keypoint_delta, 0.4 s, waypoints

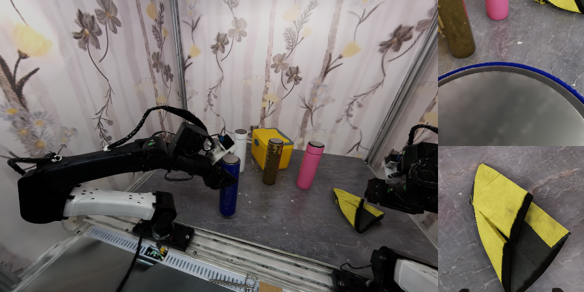R 487 381 368, 28 75 60, 90 0 -43, 50. L 34 341 430, 80 52 29, 34 0 -94, 63. Camera 536, 0 48 88, 100 0 0

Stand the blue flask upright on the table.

R500500500496500502504500498 L500496500489494538517494461
